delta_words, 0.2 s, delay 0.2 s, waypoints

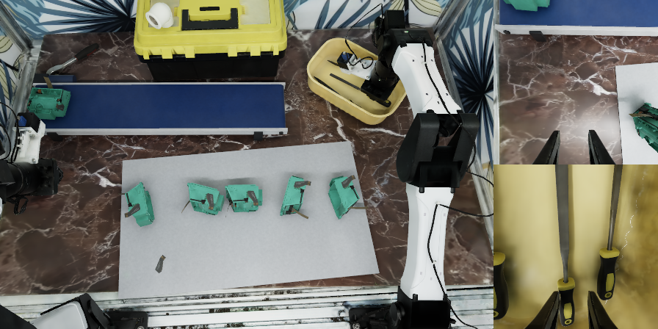R 332 841 558, 14 97 19, 54 -23 81, 29. L -391 728 286, 1 91 42, 100 -1 1, 31. Camera 871, 0 92 39, 100 0 0

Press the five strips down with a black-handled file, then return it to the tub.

R right 2 down 15 near 5 tipnear 1 cw 1 open 1 L right 1 down 1 tipaway 0 open 1
